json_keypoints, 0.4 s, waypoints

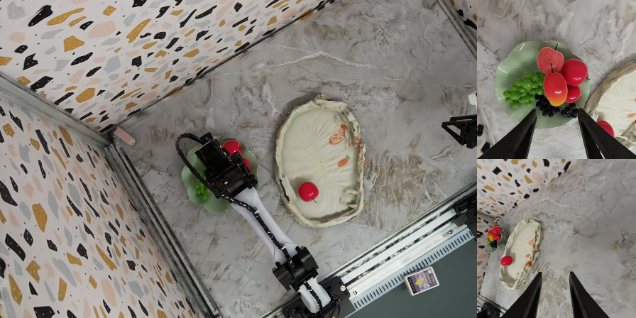R 261 -260 172, 69 34 -64, -4 -86 -50, 38. L 467 340 147, 22 -9 -97, -1 -100 9, 59. Camera 335 385 1430, 11 -7 -99, -50 -86 0
{"right": {"points": [178.6, -300.4, 249.7, 262.0, -234.7, 186.9, 259.6, -284.6, 158.0]}, "left": {"points": [440.3, 351.2, 263.7, 466.7, 301.0, 150.9, 467.2, 379.5, 143.6]}}

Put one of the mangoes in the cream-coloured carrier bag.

{"right": {"points": [178.7, -300.4, 249.9, 262.0, -234.4, 187.0, 259.5, -284.7, 157.9]}, "left": {"points": [454.2, 349.6, 201.2, 482.1, 299.6, 88.8, 482.7, 376.9, 81.4]}}
